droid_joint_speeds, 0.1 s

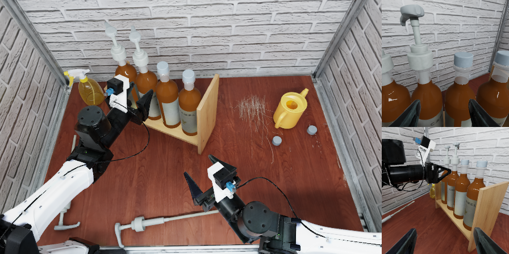R joints 76 53 28 28 39 -2, 188 -32 300, 82 58 3, 58 -82 0, 70. L joints -18 78 50 29 10 1, 421 133 329, 88 -48 1, -48 -88 -1, 59. Camera -49 -22 892, 52 2 -86, -2 -100 -3

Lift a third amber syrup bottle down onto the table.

[0.00, 0.00, 0.00, 0.00, 0.00, 0.00, 0.20, -0.29, 0.03, 0.04, -0.03, -0.25, 0.00, 0.32]
